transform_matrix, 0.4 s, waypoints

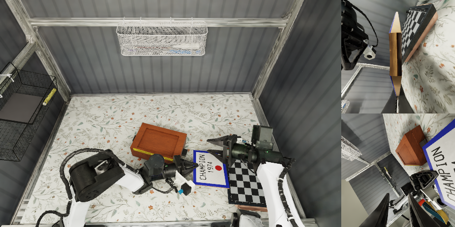R 254 -204 227, 45 81 -37, -60 -3 -80, 40. L 229 -155 106, 22 -97 -11, -29 5 -95, 4. Camera -122 -49 882, 63 -1 -77, -2 -100 0
right matrix: 0.661 -0.602 0.448 0.254 -0.580 -0.031 0.814 -0.204 -0.476 -0.798 -0.369 0.227; gripper: 0.040
left matrix: -0.931 -0.293 0.219 0.229 -0.243 0.047 -0.969 -0.155 0.274 -0.955 -0.115 0.106; gripper: 0.004

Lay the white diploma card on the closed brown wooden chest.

right matrix: 0.662 -0.599 0.450 0.254 -0.581 -0.031 0.813 -0.204 -0.473 -0.800 -0.368 0.227
left matrix: -0.864 -0.486 0.135 0.232 -0.143 -0.021 -0.990 -0.071 0.484 -0.874 -0.051 0.150; gripper: 0.000
